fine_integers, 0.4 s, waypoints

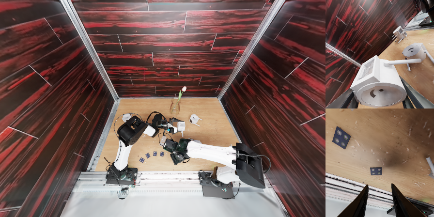R 101 -66 59, 1 -1 -100, 48 -88 1, 49. L 312 -85 135, 0 -100 -1, -69 1 -73, 72. Camera -58 26 795, 63 4 -78, 5 -100 -1
10085,-6563,5927,30305,7763,122,4861,31173,-8543,13463,7076,-17903,17703,7184

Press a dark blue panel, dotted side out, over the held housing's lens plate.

9534,-5763,3611,30310,8019,-30,4921,31178,-8546,13473,7073,-17903,17706,3113
